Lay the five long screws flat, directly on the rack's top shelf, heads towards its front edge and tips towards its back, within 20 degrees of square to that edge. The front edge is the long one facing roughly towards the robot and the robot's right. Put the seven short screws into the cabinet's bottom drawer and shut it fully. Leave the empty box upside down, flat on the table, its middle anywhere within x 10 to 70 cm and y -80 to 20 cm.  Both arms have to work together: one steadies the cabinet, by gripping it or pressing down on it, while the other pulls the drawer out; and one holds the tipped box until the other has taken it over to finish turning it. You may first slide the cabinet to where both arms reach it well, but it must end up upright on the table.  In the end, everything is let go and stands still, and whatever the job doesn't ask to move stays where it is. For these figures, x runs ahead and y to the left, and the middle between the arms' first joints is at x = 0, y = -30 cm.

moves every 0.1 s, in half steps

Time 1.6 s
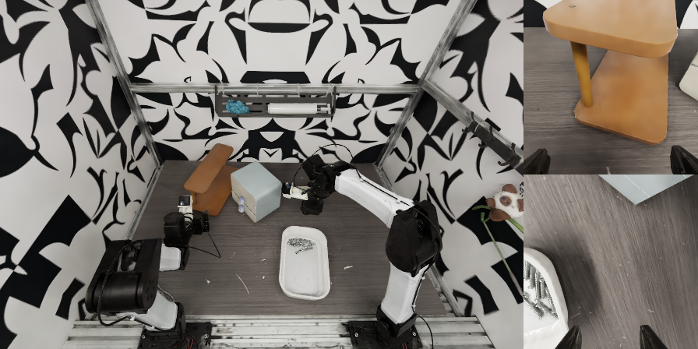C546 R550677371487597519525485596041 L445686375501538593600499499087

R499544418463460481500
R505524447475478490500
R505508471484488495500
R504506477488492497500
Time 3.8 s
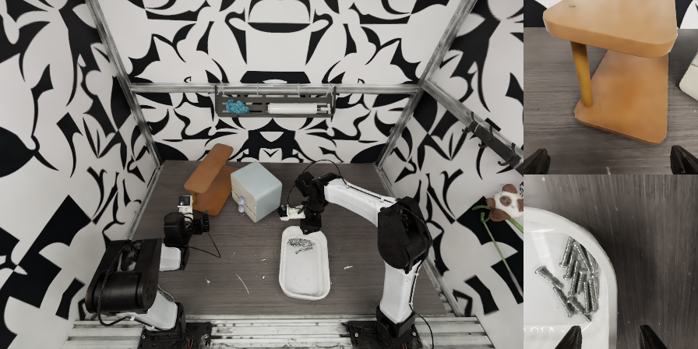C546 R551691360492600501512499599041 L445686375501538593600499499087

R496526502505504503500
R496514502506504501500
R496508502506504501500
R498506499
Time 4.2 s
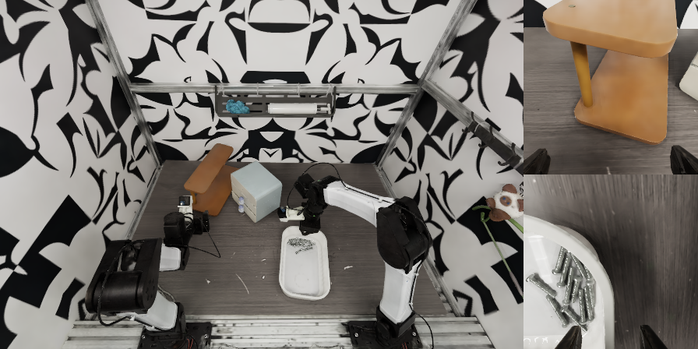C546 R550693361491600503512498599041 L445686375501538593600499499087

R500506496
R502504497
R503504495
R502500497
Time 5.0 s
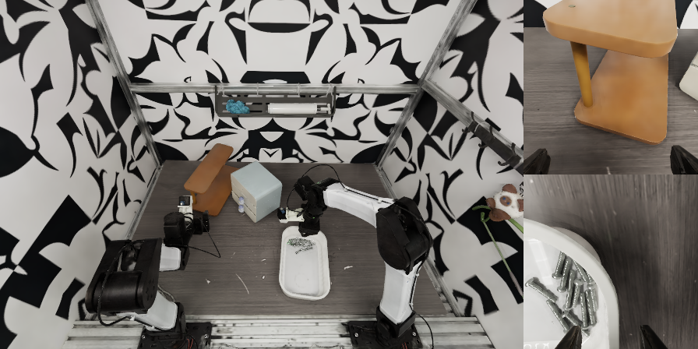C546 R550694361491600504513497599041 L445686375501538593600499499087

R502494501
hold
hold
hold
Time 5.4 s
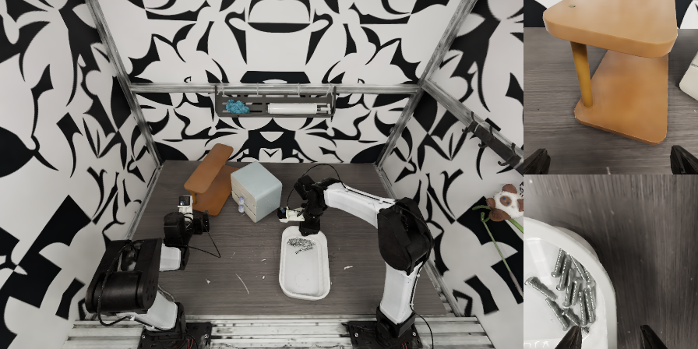C546 R550694361491600505514496599041 L445686375501538593600499499087

R500502500497500501460
R500502500497500501460
R500502500497500501483
R501502503500500500493
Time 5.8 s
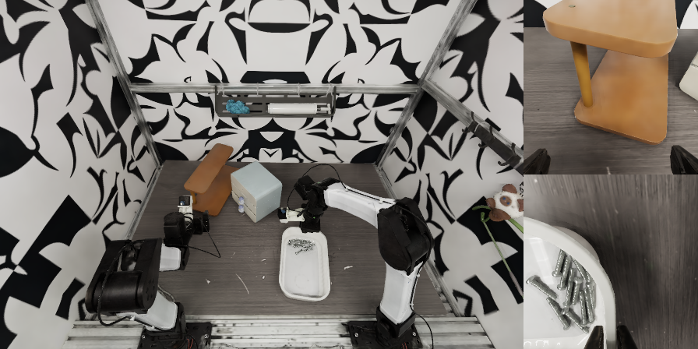C546 R550694360491600504514498599009 L445686375501538593600499499087

R500502504500500500493
R500502504500500500493
R501488498505504499493
R500474493508510498493
R503462483513526498493
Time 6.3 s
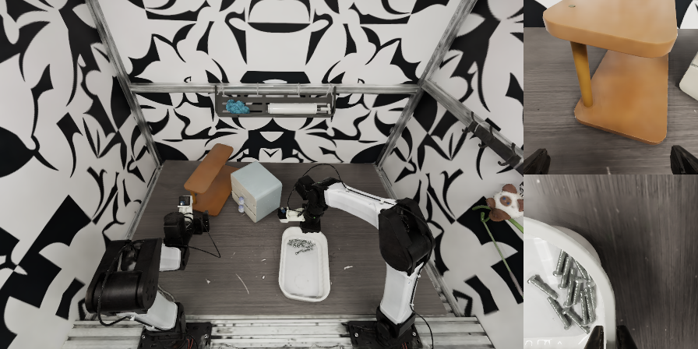C546 R550692359492600504515497599008 L445686375501538593600499499087

R502454473515538497493
R504468470513552498493
R503484474508562498493
R507498476504564498494
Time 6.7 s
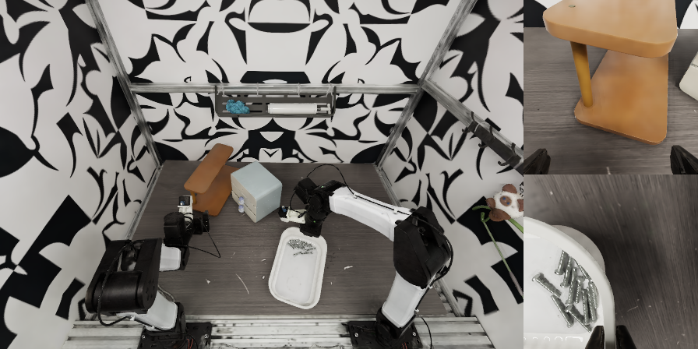C546 R550687353494599509535494593007 L445686375501538593600499499087

R508504479504564498494
R505502487506554497494
R507498492509544496494
R504482498514530492494
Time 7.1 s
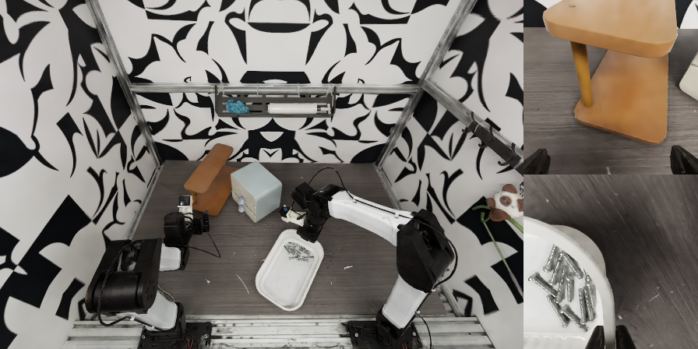C546 R550687349496600509555495584007 L445686375501538593600499499087

R502468497518520489494
R504472500518514489494
R508478507514510492494
R511486513511508493494
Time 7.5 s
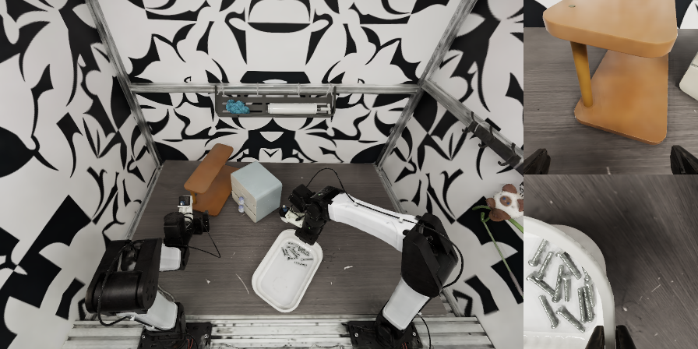C546 R549685347499599512558491581007 L445686375501538593600499499087

R510490515510508494494
R507490516510506494494
R507490516510506494494
R506490517512504495494
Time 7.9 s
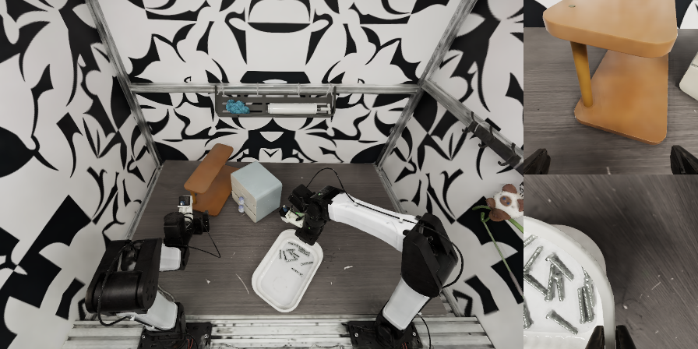C546 R549684347500599513559490580007 L445686375501538593600499499087

R506492517509504496494
R505494515508502498494
R505498512506502497494
R502500508
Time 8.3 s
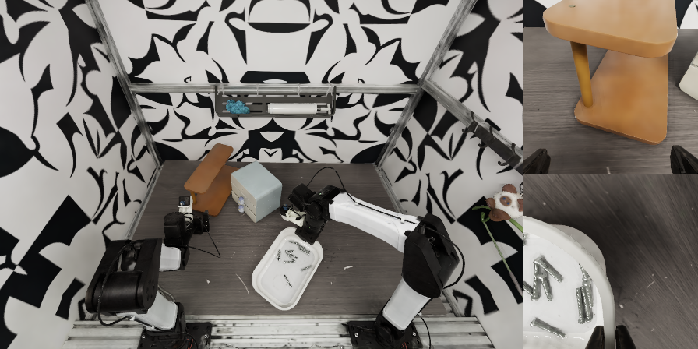C546 R549683347501599515560488579007 L445686375501538593600499499087

R502500508
R502500508
R502500508
R503500506
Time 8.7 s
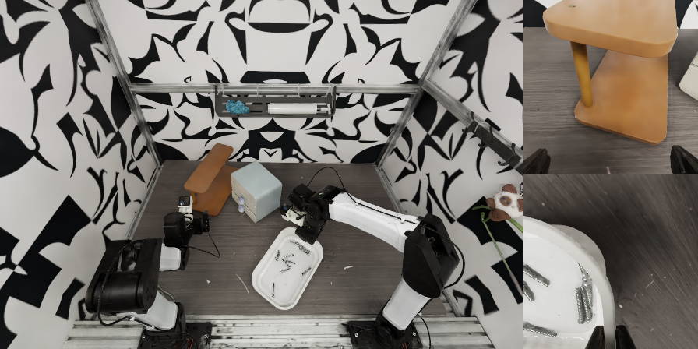C546 R550683348501599515560487579007 L445686375501538593600499499087

R503502506
R501502505
R501502505
R501502503
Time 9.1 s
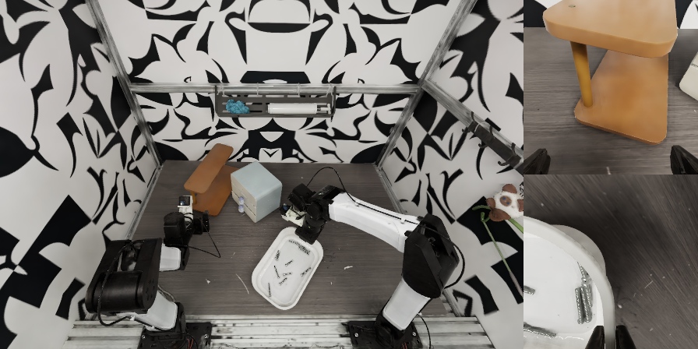C546 R549683348501599516560487579007 L445686375501538593600499499087

R501502503
hold
R502502504
hold
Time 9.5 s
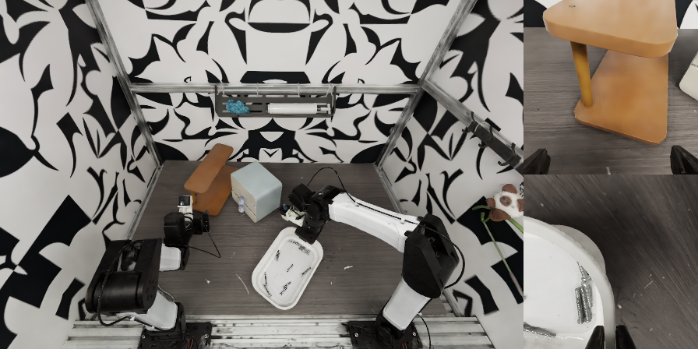C546 R549683348501599516560487579007 L445686375501538593600499499087

hold
hold
hold
hold
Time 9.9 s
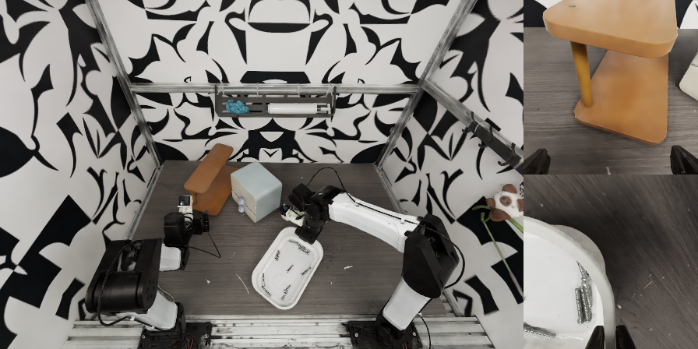C546 R549683348501599516560486579007 L445686375501538593600499499087

hold
hold
hold
hold
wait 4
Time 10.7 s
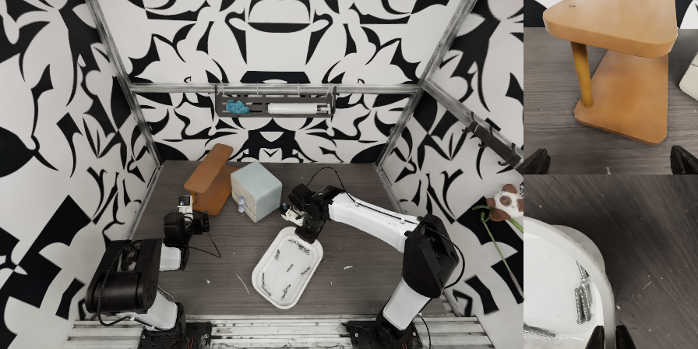C546 R549683348501599517560486579007 L445686375501538593600499499087

hold
hold
hold
hold
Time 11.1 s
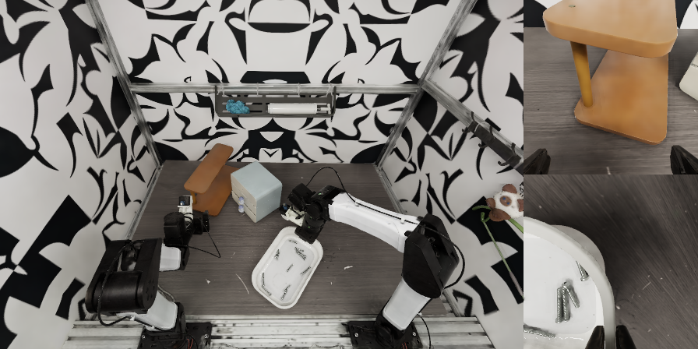C546 R549683348501599517560486579007 L445686375501538593600499499087

hold
hold
hold
hold
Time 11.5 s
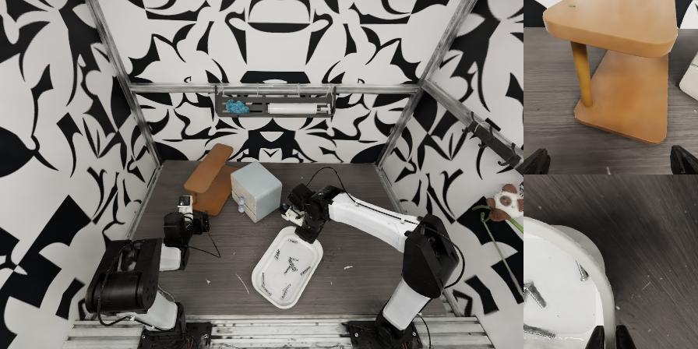C546 R549683348501599517560486579007 L445686375501538593600499499087

hold
hold
hold
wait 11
R505520503494500503494 L504462498495504504500
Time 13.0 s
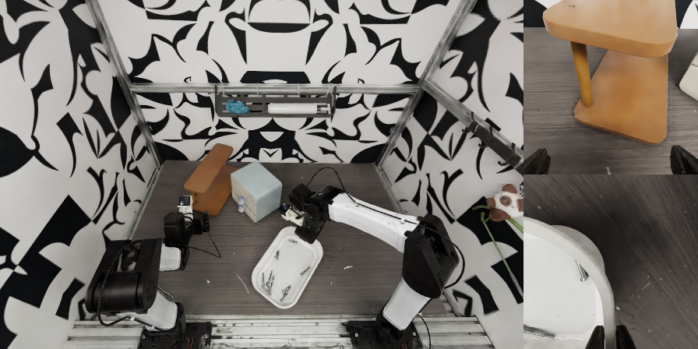C546 R549683349501599517560485579007 L445686375501538592600499499087

R510538510489498507494 L507424495490510506500
R511552513485500510494 L527378502480526514500
R508558514481498512494 L545364505466540522500
R500552507484496512493 L579404499439564530495
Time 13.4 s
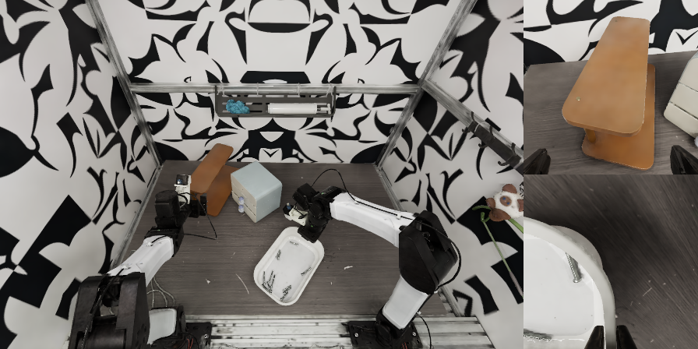C546 R552689351498599512562492578008 L447660380507538592599507489087

R497544505487494511493 L605452487417580535495
R495534501489494507493 L635526486408596535500
R493530500490494506493 L651578486405606533500
R493524500494494503523 L644636482417594524500
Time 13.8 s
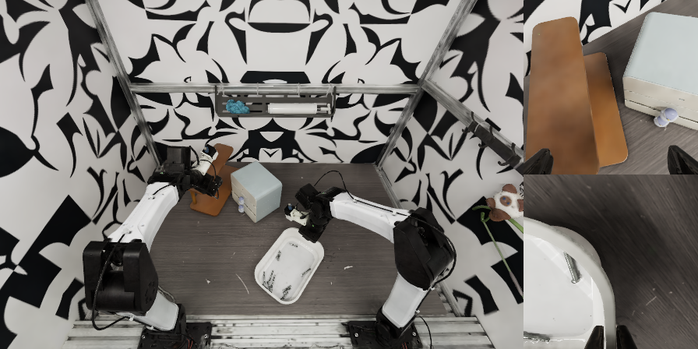C546 R553692352496599510562495578010 L467654389532568566583513446083

R492520498494494503523 L627660476434578515500
R489516491493494505517 L590642464457552507500
R479506476483494513500 L563604474476534502500
R476490470479494516500 L536546486494518499500
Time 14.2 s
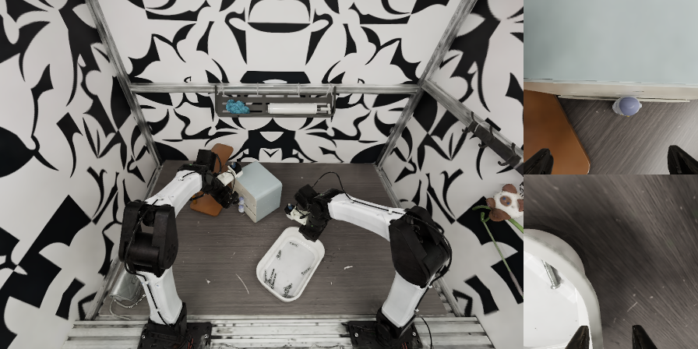C546 R555694356502599516562486577030 L480676387541583537566501425083

R473476466478494518500 L521518491499512497500
R473454466478494518500 L514510492500508496500
R471436470480496519500 L511506493498506496500
R471446467480496519500 L512508491498506496500
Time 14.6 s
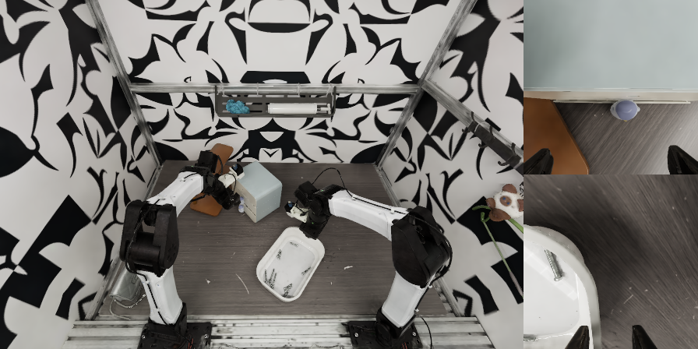C546 R555690356502599515561486578030 L481677387542583538565502424083

R473462463480496519500 L510506490496506495500
R476476461480496519500 L510506490498504496500
R475478463482496520500 L507508492
R472478465484496521500 L504508493
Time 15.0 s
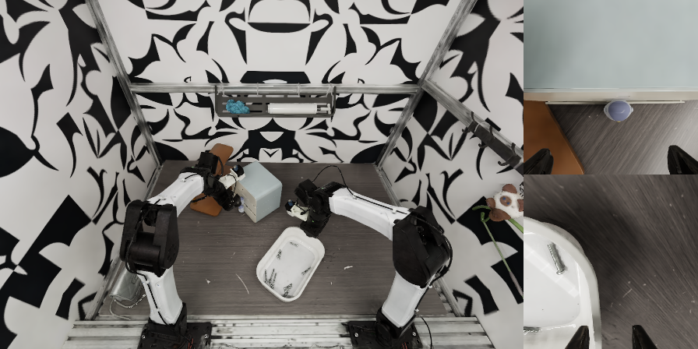C546 R556688355503599513561487578030 L482678386544583536563500423083

R470478471486496520500
R470482476488496521500
R473492480489496519500
R478500483489496515500
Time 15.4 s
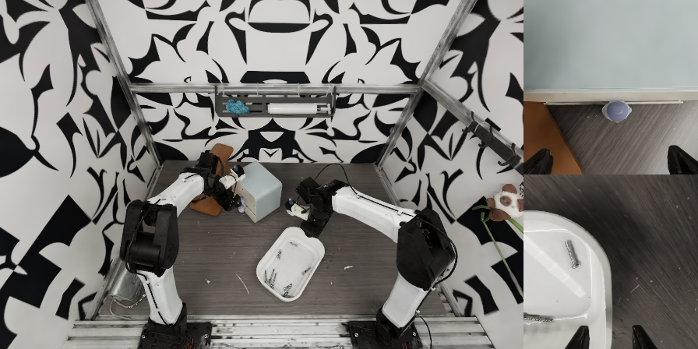C546 R554685353498599511561493579030 L482678386544582536563500422083

R484504488491498511500
R488504493494498506500
R492504498
R497502501
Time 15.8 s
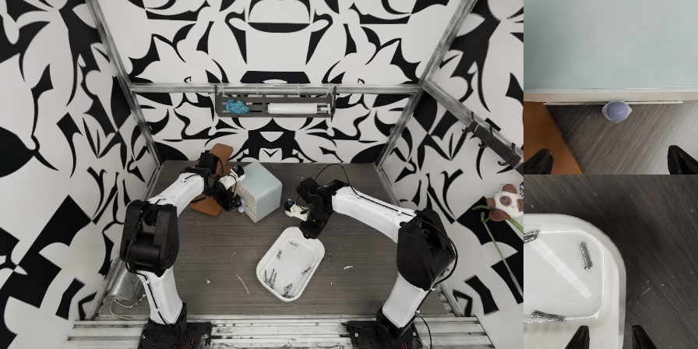C546 R552686352494600508560497580030 L482678386544582536563500422083

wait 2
R501504503
R502504501
R502504501
R502504501
R502504501
R502504501
R502504501
hold
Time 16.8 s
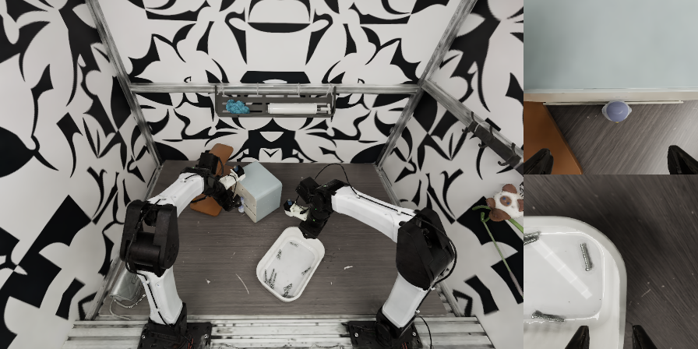C546 R552686352494600507560498580030 L482678386544582536563500422083

hold
hold
hold
R486476524508510507489 L509510505500500500467
R472452549517518514489 L516524509499500502467
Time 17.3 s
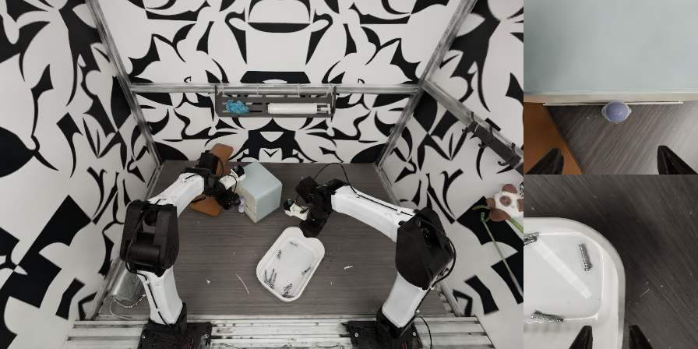C546 R551684353494599509561497579022 L483678386544582536563500422059

R456416576527530525484 L524538514499498502483
R448396590531540530489 L527554518
R449384593533544535493 L522558517496494502500
R452384588529546538500 L517550519497494501500
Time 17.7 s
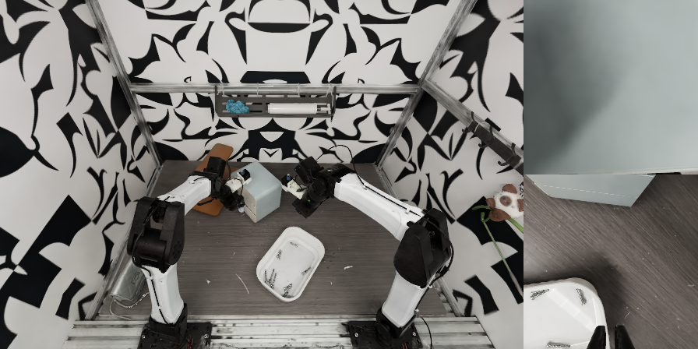C546 R543667366482594527573494568005 L488684387545583535562500421051

R465402570522540534500 L510536519500494500500
R472418557518536529500 L505526519500494500500
R484454535511526520500 L502520513
R492480521505516512500 L499518509
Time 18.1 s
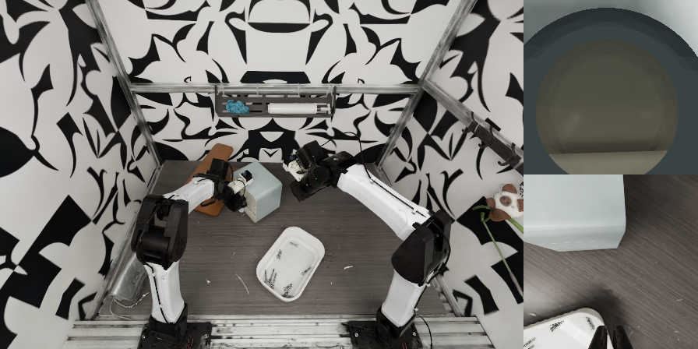C546 R539655374475589538582499557004 L489686388545582536562500422051

R497496512502510508500 L498514508499496502460
R497496512503508506500 L497514505498496503460
R497496510503506506500 L495516504498496503468
R497496510503506506500 L496516502496496502476
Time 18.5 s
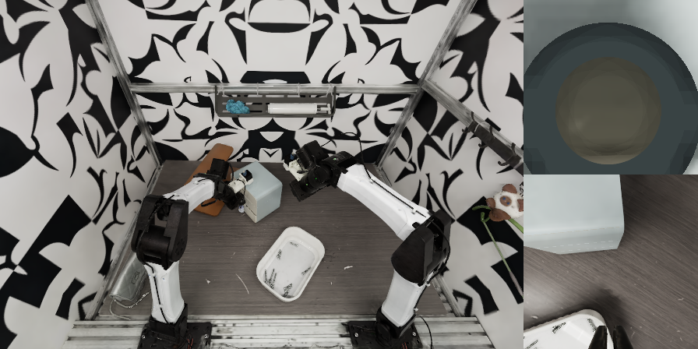C546 R539655374474588539583500556004 L490686389545582536563500422025

R497496510504504505500 L496516502496496502476
R499498506 L496516502496496502476
L504516498496494502490
L512514491496490502490
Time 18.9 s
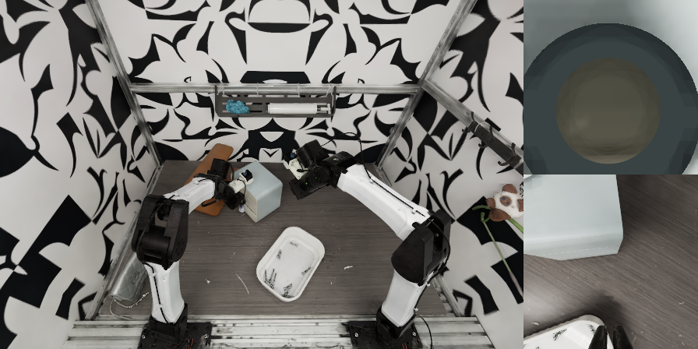C546 R538655375473587541584500554004 L490686389545582537564500423025

L526514483496484502490
L538514471496480502490
R501496498 L551514460494478503490
R501496498 L559514453494476503490
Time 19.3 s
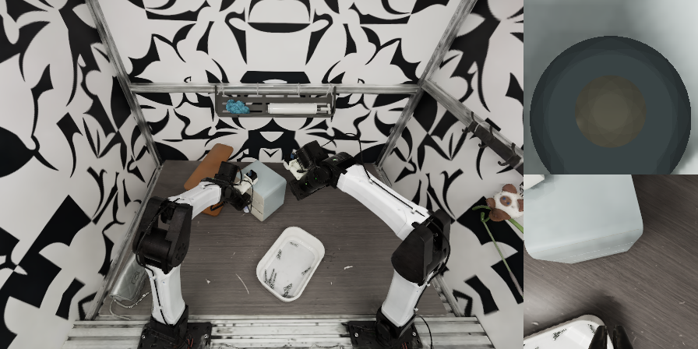C546 R538655375474588540584500554004 L496686389540580544572502431025

R501496498 L565516452491482504490
R501496498 L567516451489488503490
R501496498 L562514453489494503490
R501496498 L555516456490498501490
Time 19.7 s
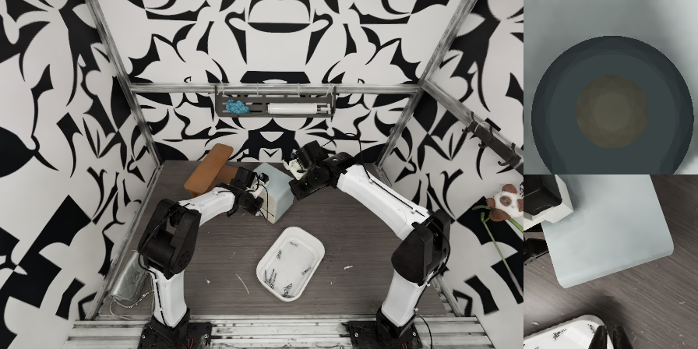C546 R538655375474588540584500554004 L507686385536581547577503436025

R501496498 L544514463490502501490
R501496498 L538514466490504501490
R501496498 L525514473490504501490
R501496498 L518514476490506501490
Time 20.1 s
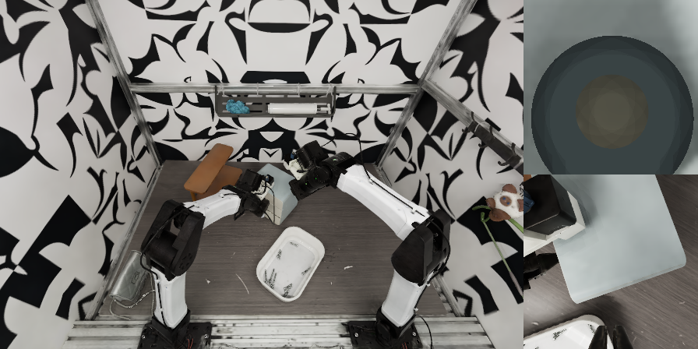C546 R538655375474588541584500554004 L511686383535580548579503438025

L514514476490508501490
L513514477490508501490
L513514477492508502490
L511514476492508502490
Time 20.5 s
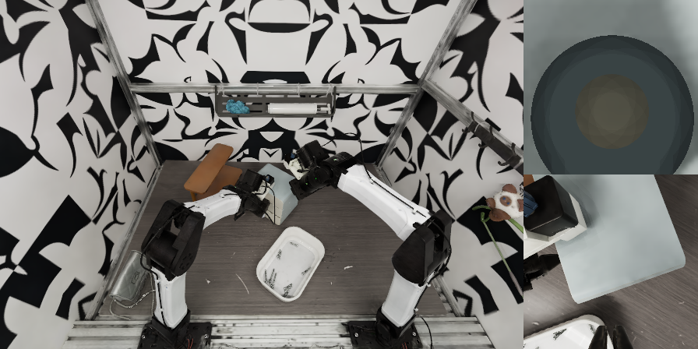C546 R538655375473587541584500554004 L511686383535581548579503438025

L510514478492508502490
L510514478490508501490
L510514478490508501525
L508514479492508502525
L507514481492508502522
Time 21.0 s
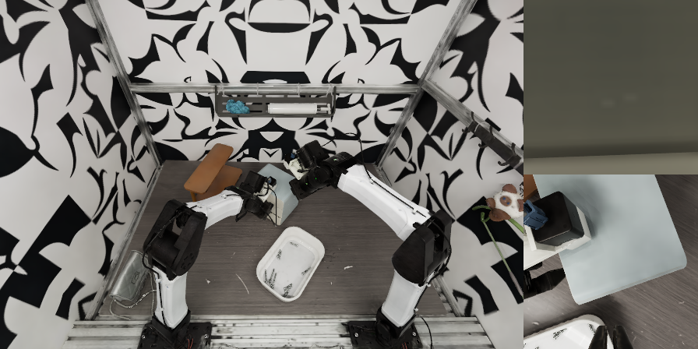C546 R538655375473587541584500554004 L513688381536582545577501436048

L498504492
L485486487
L476470477
L467442465
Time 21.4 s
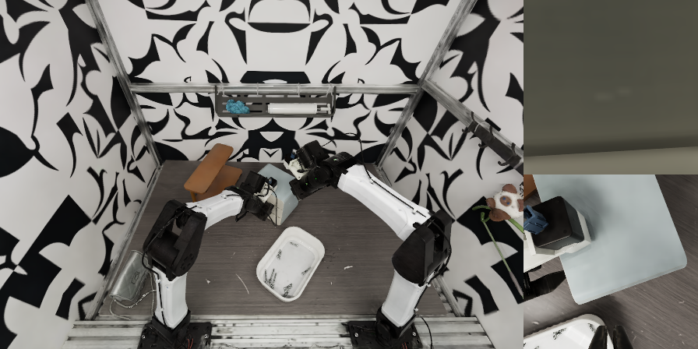C546 R538655375474587541584500554004 L513688379536583543576501435049

L456418456
L464422470
L478430494510498494500
L486450508513496494500
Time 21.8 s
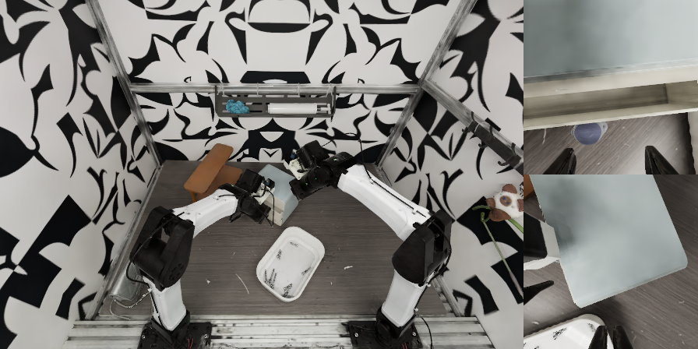C546 R538655375474587541584500554004 L510682372535586537575499433049

L488460516512494495500
L489460519513494494500
L490456525516494493500
L491458523516494493500
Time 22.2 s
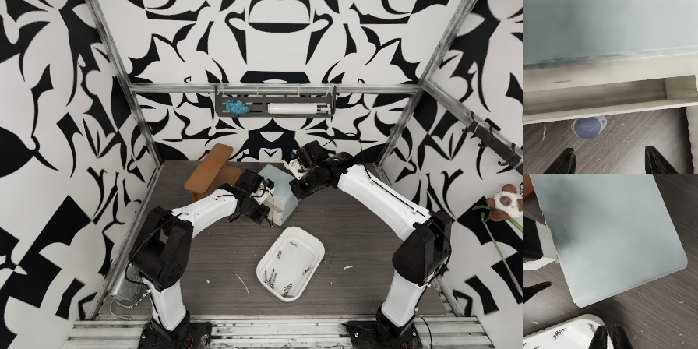C546 R538655375474587541584500554004 L509681372535585538575499434049

L494464522513496494500
L495480516509496496500
L498496511
L500502504
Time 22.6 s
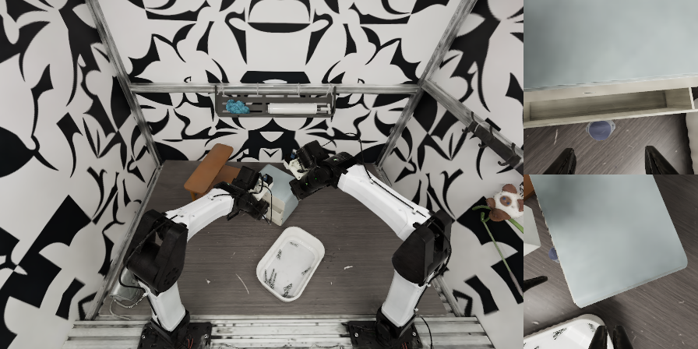C546 R538655375474587541584500554004 L508677374537583542576500434049

hold
L497504501
L498504499
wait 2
L498506499503500499500
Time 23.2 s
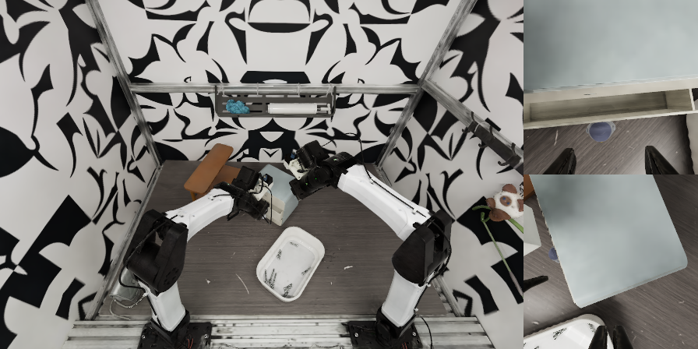C546 R538655375474587541584500554004 L509677374537582543576500435049

L497508498507498495500
L497512498516498488500
L496504502525496480500
R500470500 L498496511537494473500
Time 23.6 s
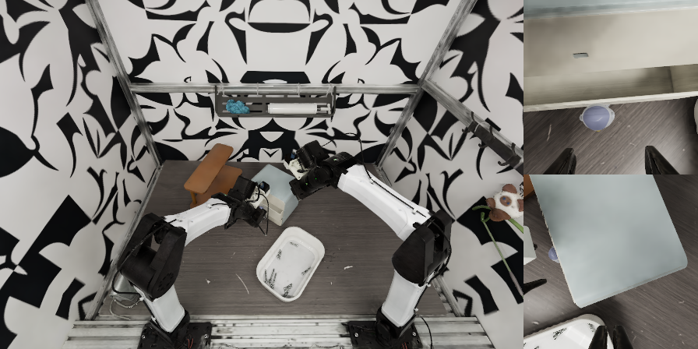C546 R538655375474588540584500554004 L506684371539580546576500435049

R500440500 L503492518543494465500
R472466537 L510488527550494462500
R446524573 L514482531553494459500
R435596585486500492500 L521474535555496456500
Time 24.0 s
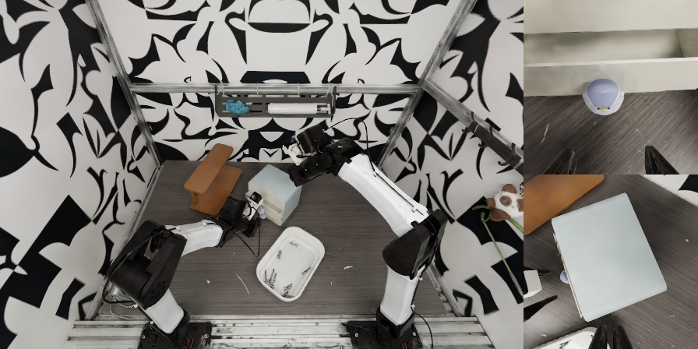C546 R534645383470584546584500554004 L504690369546565561579502439049

R436626583483498490500 L522468538556496454500
R460600549488500493500 L523470541554496458500
R478562522 L521476535551498460500
R487534506 L520472530546498464500
